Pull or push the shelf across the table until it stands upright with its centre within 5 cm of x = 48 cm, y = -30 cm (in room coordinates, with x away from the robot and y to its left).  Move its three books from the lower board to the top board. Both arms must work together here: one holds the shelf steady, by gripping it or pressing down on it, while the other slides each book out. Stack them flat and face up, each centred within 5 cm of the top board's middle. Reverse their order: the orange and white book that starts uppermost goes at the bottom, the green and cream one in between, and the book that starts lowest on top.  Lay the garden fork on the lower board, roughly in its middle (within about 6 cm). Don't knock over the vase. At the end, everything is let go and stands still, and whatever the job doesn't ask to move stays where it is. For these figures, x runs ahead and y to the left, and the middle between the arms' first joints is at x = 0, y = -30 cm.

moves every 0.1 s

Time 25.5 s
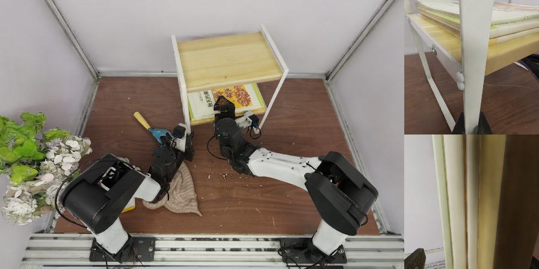C562 R518653361493521597507598479092 L492668345540518590591499459011

R503503500 L498500501
R503503500 L498501501
R503503500 L499501501
R503503500 L499501501
R503503500 L498501501
R503503500 L498501501
R502502500 L498501501
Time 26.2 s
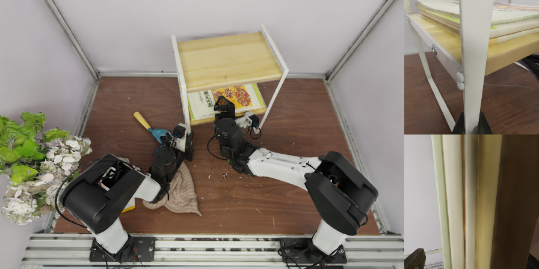C562 R519653361494522597508597479092 L492668345540518590591499459011

R502502500 L498501501
L499501501
L498501501
L498501501
R501508499 L499500501
R501516499 L499501501
R502525499499500500500 L499501501
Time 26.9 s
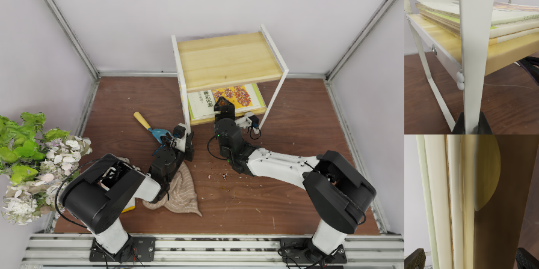C562 R519655361495523597509597478092 L492668345540518590591499459011

R503530499
R505532498499500500500 L498501501
R504532498 L498501501
R505537497497499499500 L498500501
